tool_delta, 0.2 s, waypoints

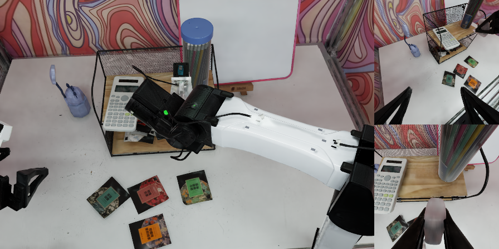R -15 572 419, -2 72 70, 100 1 2, 26. L -316 538 285, 36 58 73, 89 1 -45, 89. Camera 790, 0 82 57, 100 1 0

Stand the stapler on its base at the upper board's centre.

R536461521496499494474 L501500500500500500499
